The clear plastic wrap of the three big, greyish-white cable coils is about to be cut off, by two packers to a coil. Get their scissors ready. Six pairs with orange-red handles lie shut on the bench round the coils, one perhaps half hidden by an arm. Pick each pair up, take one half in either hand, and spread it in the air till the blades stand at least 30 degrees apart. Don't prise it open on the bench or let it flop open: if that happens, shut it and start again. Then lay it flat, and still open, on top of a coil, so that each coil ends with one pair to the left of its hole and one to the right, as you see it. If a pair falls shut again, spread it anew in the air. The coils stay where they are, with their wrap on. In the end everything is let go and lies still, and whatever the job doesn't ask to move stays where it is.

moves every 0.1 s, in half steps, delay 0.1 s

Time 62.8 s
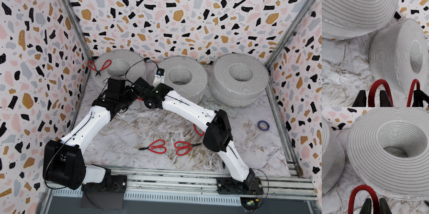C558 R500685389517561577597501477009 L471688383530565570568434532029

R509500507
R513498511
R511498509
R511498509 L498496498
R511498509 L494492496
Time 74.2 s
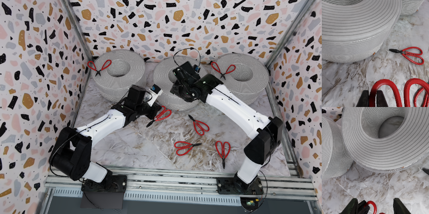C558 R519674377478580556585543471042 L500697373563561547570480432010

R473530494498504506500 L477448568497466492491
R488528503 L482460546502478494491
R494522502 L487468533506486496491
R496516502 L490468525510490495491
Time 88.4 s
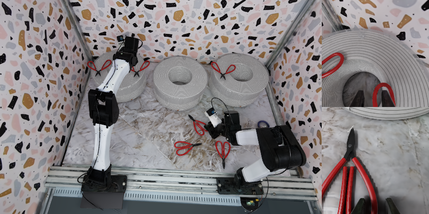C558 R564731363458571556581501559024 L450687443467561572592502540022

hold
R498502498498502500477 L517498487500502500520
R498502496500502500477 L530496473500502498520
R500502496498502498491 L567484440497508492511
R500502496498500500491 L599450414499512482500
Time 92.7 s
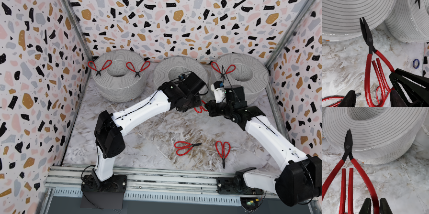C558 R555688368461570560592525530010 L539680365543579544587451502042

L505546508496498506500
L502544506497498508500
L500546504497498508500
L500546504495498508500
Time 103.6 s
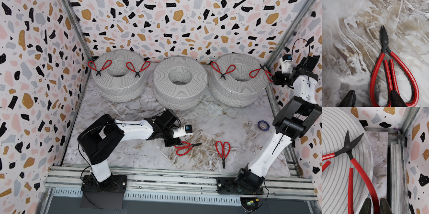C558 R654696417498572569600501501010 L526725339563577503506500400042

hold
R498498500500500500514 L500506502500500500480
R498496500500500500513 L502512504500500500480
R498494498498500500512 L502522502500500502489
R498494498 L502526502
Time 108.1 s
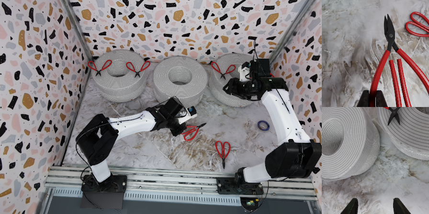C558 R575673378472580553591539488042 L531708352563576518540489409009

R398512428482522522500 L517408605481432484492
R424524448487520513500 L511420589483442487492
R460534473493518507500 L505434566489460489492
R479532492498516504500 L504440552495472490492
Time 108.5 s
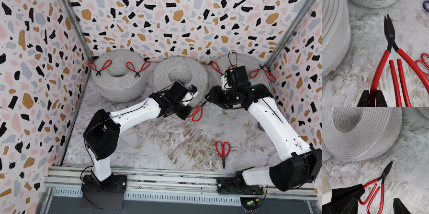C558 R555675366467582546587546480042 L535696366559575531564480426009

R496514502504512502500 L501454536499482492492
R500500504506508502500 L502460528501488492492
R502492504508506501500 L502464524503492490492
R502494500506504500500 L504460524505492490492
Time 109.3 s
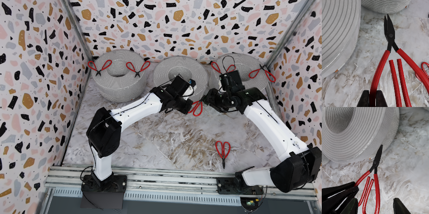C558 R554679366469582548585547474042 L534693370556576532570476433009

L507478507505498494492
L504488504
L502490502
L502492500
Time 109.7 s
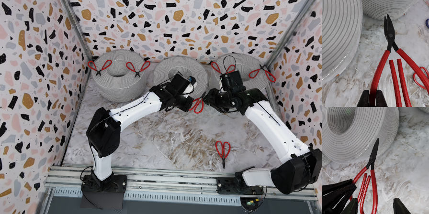C558 R554678366470582549585547474042 L535691371558574534571476434009

L500494500
L500494498
L500496498
L500496498
L500496498
L500496498
L500496498
L500496498
L500496498
L500496498
L500496498
L500496498
hold
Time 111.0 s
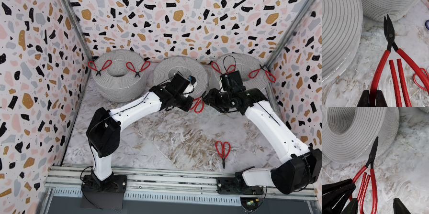C558 R554678366470582549585547474042 L536690372558573535571476434009

hold
hold
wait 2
R492512497
R484522495500498502500
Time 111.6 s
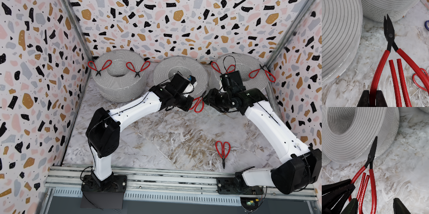C558 R554678366470582549585547475042 L536690372559573535571476433009

R477530494
R478528500
R482516505504502504500
R487508511506504504500
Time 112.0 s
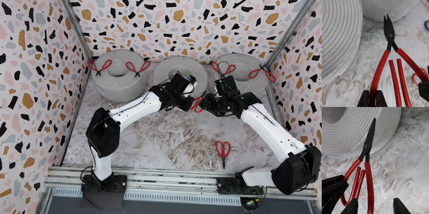C558 R550685364468583545585546475042 L536690372559573535571476433009

R493498513506504502500
R497496512506504502500
R499496510
R501496508
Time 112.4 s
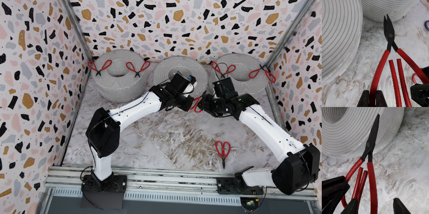C558 R549685364468582547585547476042 L536690372559573535571476433009

R502498506
R502498506
R502498504
R502498504
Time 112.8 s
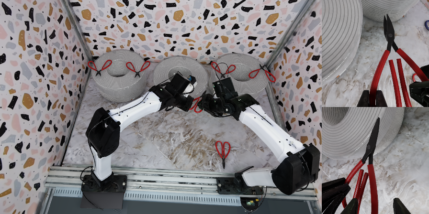C558 R549685365468582548584547475042 L535690371558573535571476434009

hold
hold
hold
hold
R500498502500500500460
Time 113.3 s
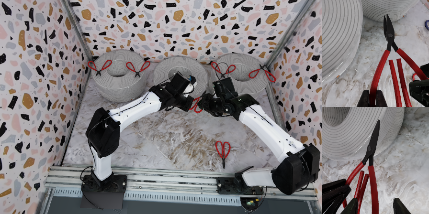C558 R549685365468582549584548475042 L535690371558573535571476434009

R500498502500500500460
R500498502500500500480
R500498502500498500492
R500498502500498498492
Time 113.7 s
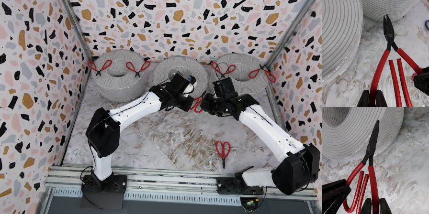C558 R549685365468581549584548475009 L535690371558573535571476434009

R498498500500498498492
R500498500502492504492 L498500504504506502492
R506498500503486508492 L496500506508512505492
R512500499507470517492 L491498517515528513492
R518502499510458525492 L488496525524540520492
R522506498515452531492 L488494531526550524492
R524514498514448529492 L493498533522554526492
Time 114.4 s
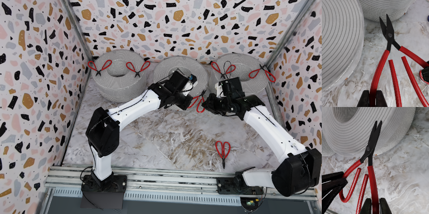C558 R551684366454576546582556489009 L534688374557574536565486425009

R518520495510456523492 L494506525516548523492
R511520493508464519492 L493508517510540519492
R501520490503476512492 L493516507503528514492
R499520490499486508492 L496520502499518508492
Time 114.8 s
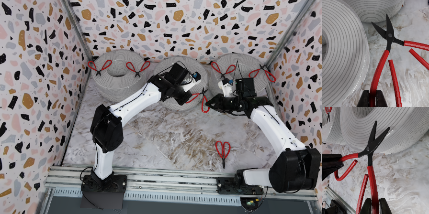C558 R555684367437566541575566509009 L533685379556576533549502413009

R497518490496492502492 L500522498494512502492
R500518494494496500492 L502524500494510502492
R500518494494498500492 L504522500494508500492
R502518494494498500492 L504522498494506500492
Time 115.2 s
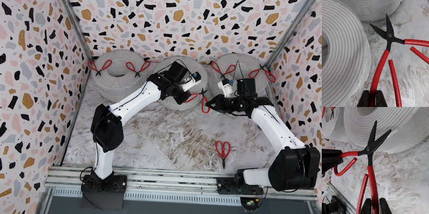C558 R555685366434564540573567513009 L532685379556577532546503411009

R502516494 L506522498494506500492
R502512494 L506516498496504500492
R500506496 L504510498
L502504498
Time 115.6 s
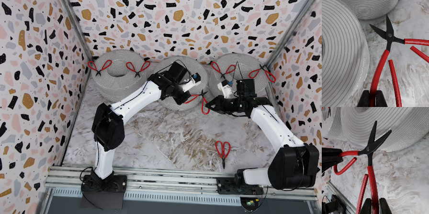C558 R555687366434565538573567511009 L532687379556578529544502410009

hold
hold
R498500498500500500535
R498500498500500500534
R498498498500500502525
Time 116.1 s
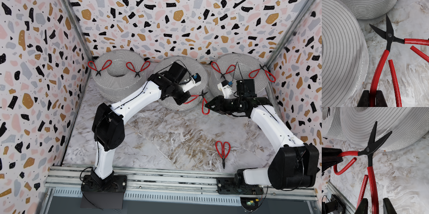C558 R555687366434565538573567511029 L532687379557578528543501410009

R500498500
L498502504
R498496500 L498502502
R502492502 L498502504
R504488502 L498502504
R522472502500500500500 L498502504
R540456503502500498500
R571474482507504481500 L489500511
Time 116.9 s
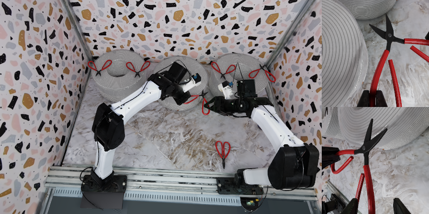C558 R557687365435566537574567510042 L532687379557578528543501409009

R589506457509508467500 L481500518
R596558422508510451500 L453496538498490500492
R599590406509514439500 L424492558498482500492
R596612402510516431500 L388486581498472498492
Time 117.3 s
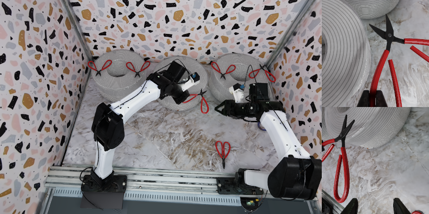C558 R570689359447573543583555508042 L529687382556578530545502411009

R597616408514518427500 L369482591496464498492
R592608422518520426500 L363480595496460496492
R589598435522520428500 L365476595496458496492
R573580458519518440500 L384478598498460496492
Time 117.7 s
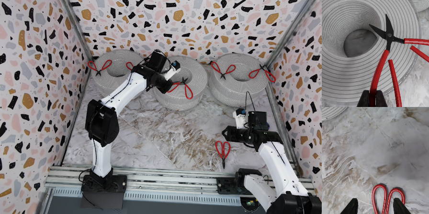C558 R581710339476585548597526502042 L509687398549578540562501422009

R560568473516514455500 L396492599496460496492
R544542498514512471500 L413518587492464499492
R529532510512510481500 L422536577490468499492
R518508521513506489500 L442544555492474499492
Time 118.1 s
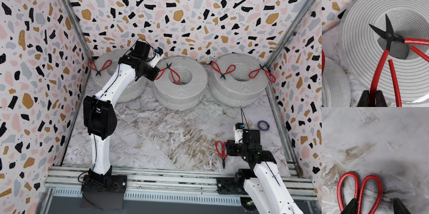C558 R588723331496586552600506499042 L493685415541576550577500436009

R512494523513504493500 L455544542494480498492
R510484521512504495500 L474542524498486498492
R509486517508504495500 L485546515500492498492
R509490513506504496500 L489546509
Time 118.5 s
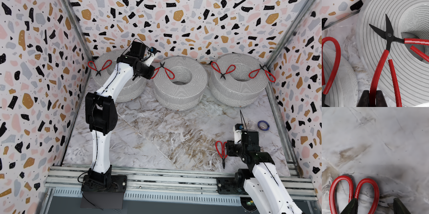C558 R589725332498584554600503498042 L488692420537578551582498443009

R507490513506504496500 L489534507
R507488511508502497500 L489514511
R503490510506502500500 L489508509
R502492506 L489506507
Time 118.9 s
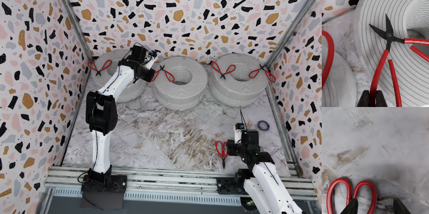C558 R590724333500583555600502498042 L488696421537578551583498444009

R500494504 L488508503
R500496502 L486510501
R500496502 L486510501
L488508501
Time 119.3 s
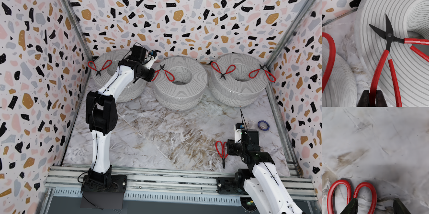C558 R590724334500583556600502498042 L488696421537578551583498444009

L492502501
hold
hold
hold
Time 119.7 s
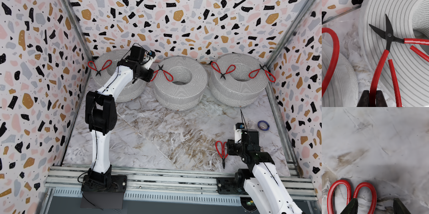C558 R590724334500583556600502497042 L486697421536578551584497445009

hold
hold
hold
hold
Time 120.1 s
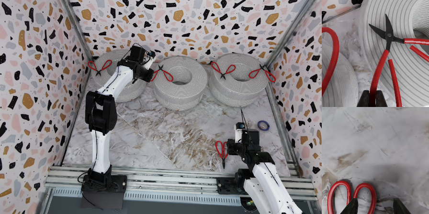C558 R590723334500583556600502497042 L486697421536578551584497445009

hold
R498506500500500498481 L502498500500500500514
R496514500500500498481 L502496500500500500514
R496522500500500500489 L502494500500500500512
R496530498 L502494500
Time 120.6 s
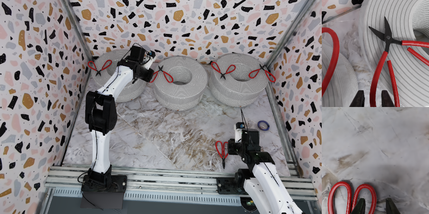C558 R590723335500582557600502498024 L486697421536578551584497445021

R498542494 L500486500
R495544492 L500476500
R497542492 L502458500
R500536494 L502448498
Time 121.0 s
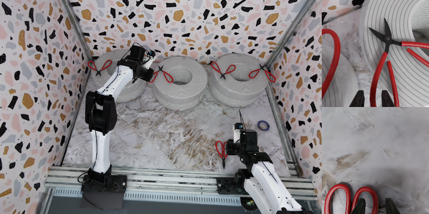C558 R589727335499582557600502498024 L486696421536577552584497445021

R502530494 L500454496
R502526494 L499470492494500502500
R501522492 L499494488492500503500
R501520490 L499510488490500505500
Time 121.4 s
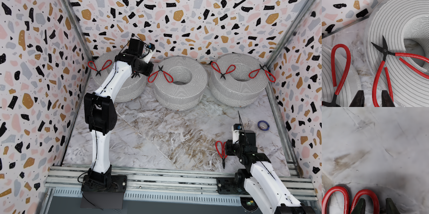C558 R589729336499582558600502498024 L486686423537575555584498445021

R501520488 L499518490490500505500
R501520486494502498500 L501516492492500505500
R501522486494502498500 L502514496494500502500
R501518488494502498500 L502512498
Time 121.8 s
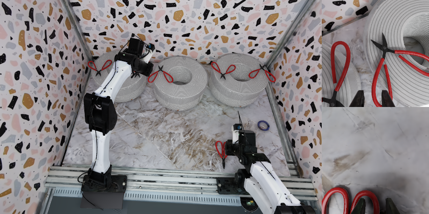C558 R589729336499582558600502498024 L486686422536576553584498446021

R501512492 L504510498
R502504498 L504506498
hold
hold
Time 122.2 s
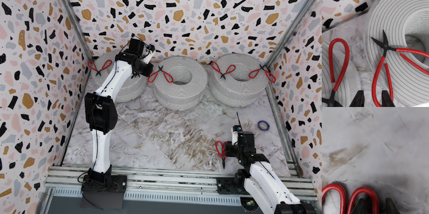C558 R589731334500583556600502497024 L486688421536578552584497446021

hold
hold
hold
R500502498500500500477 L506498496500500500521
R498504500500500500477 L511496491500500500521
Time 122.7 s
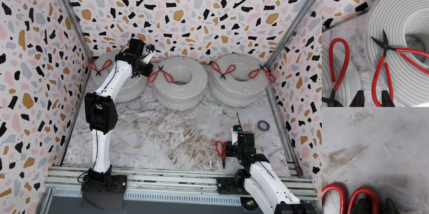C558 R589731334501583556600501497016 L486688421536578552584497446026

R498502500500500500492 L524490476498498498511
R498502498500500500492 L539486461496496494500
R498496498498500500492 L555478441491490489500
R498490498 L564468425489482483500
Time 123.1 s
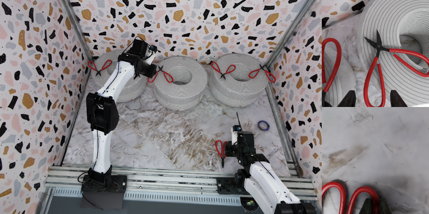C558 R589731335501582557600501497009 L492690418536579549585494447042

R498466498 L568448418488476479500
R498440498 L567436414490472475500
R494422504498498504492 L563436417488470473500
R487410515 L559446417486468475500
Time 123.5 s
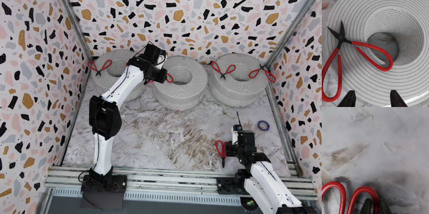C558 R589727334501583556600501497009 L504686407539579547587484454042

R467408535499498510492 L560452419484468475500
R446406551495498516492 L559456417482468475500
R430404580497500518492 L559456417482468475500
R422402599502504520492 L558454419482468475500
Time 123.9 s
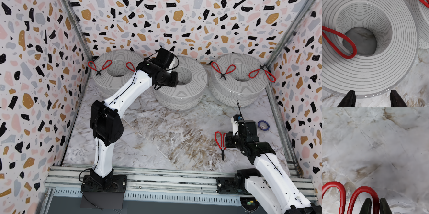C558 R583713341496583556600505500009 L518681394543578545590470467042

R415406611506506522492 L552456426484468477500
R413410619506508524492 L547456436488470479500
R414406621510508525492 L536460453493474483500
R412406624512506525492 L529466466497478484500
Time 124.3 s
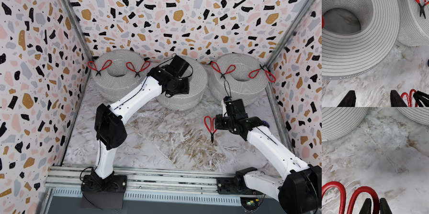C558 R570702358489584553599514500009 L530680382544580542590460481042

R420416605510504521492 L518480480501484488500
R429426588508502519492 L511494491503488492500
R449444560505502514492 L504500500505492494500
R465460537503502510492 L500500500506494496500
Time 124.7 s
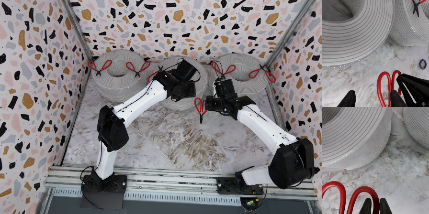C558 R558692375483580557598522498009 L535680378545579542589456488042

R479476516500500506492 L498490502506496496500
R486482505 L496482502508498495500
R492484505 L494480502506498498500
R490482505 L494482500506498498500
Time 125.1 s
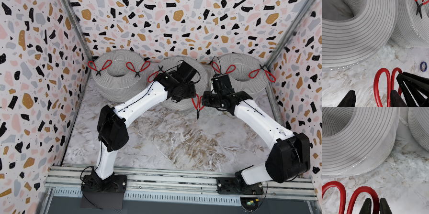C558 R556690378482580557597523497009 L535682379545579543589455489042

R491480507 L492482499
R491480507 L492482499
R492484505 L494484498
R494492500 L494482498
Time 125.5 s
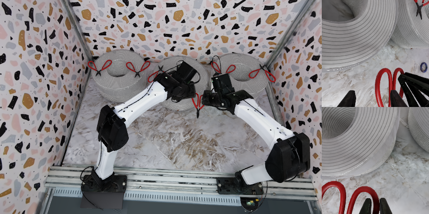C558 R556689378482580558597524497009 L535682379544578544589456489042

R496498498 L498484498
L498492498
hold
L500506500
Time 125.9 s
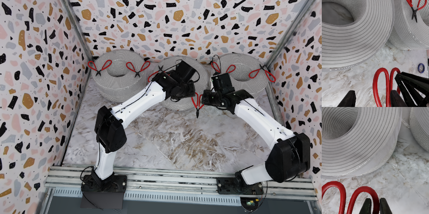C558 R555688378481579558597525498009 L534679379545577546588454489042

L500504500
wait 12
L510512503496504500500
L519522507494506500500
L527534508492508499500
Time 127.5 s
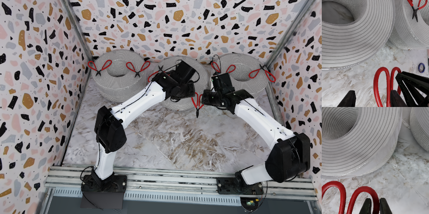C558 R555688378481579558597525498009 L535679379546577545588454489042

L531550506488510501500
L526550502490508501500
L524538500494506500500
L516524499
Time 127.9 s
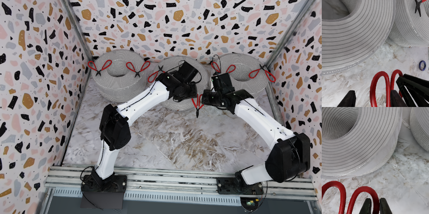C558 R555688378481579558597525498009 L538684379546579541588454488042

L512516501
L510516503
L508516503
L508516503
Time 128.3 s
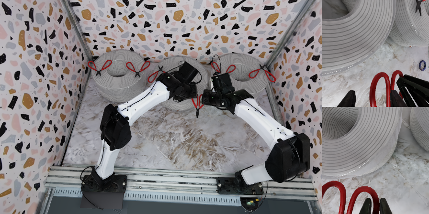C558 R555688378481579558597525498009 L538684380547579541588454488042

L508516501
L506514502
L502508500
hold
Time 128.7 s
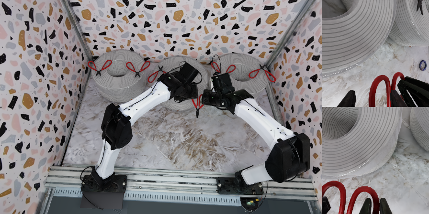C558 R555688378481579558597525498009 L539686380547579540588454488042

hold
hold
hold
L498504496500500500460
L498506496500500500460
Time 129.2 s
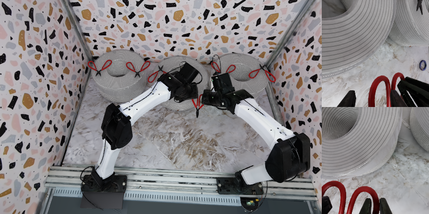C558 R555688378481579558597525498009 L539686380547579540588454487031

L498504496500500500480
R500496502 L496496498500500500491
R498494502 L496494498502498500491
R500494502 L496492498502498500491
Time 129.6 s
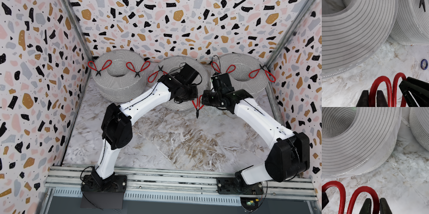C558 R555689378482580557597524498009 L539688380548579539588454487010

R504494500502506498492 L492492497502492496491
R508492497500512494492 L486492495503486492491
R517490489497526486492 L475492492505472484491
R527484484496540478492 L467490493508460475491
